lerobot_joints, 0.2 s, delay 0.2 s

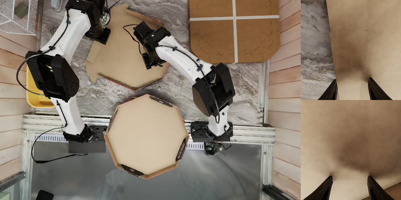R joints 38 129 101 -62 1 17, 337 -40 16, -1 -1 -100, 36 -93 0, 59. L joints -13 135 112 -65 -10 10, 460 225 19, 7 16 -98, -39 -90 -17, 48. Camera 139 -13 739, 2 0 -100, -3 -100 0
{"right_j1.pos": 38.3, "right_j2.pos": 129.4, "right_j3.pos": 101.5, "right_j4.pos": -62.4, "right_j5.pos": 0.7, "right_j6.pos": 16.9, "right_grip.pos": 64, "left_j1.pos": -12.7, "left_j2.pos": 135.1, "left_j3.pos": 112.3, "left_j4.pos": -65.3, "left_j5.pos": -9.6, "left_j6.pos": 10.3, "left_grip.pos": 52}

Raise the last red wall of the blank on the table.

{"right_j1.pos": 38.4, "right_j2.pos": 130.7, "right_j3.pos": 100.9, "right_j4.pos": -60.6, "right_j5.pos": 0.7, "right_j6.pos": 17.4, "right_grip.pos": 65, "left_j1.pos": -10.1, "left_j2.pos": 137.2, "left_j3.pos": 115.0, "left_j4.pos": -67.3, "left_j5.pos": -2.7, "left_j6.pos": 12.6, "left_grip.pos": 70}
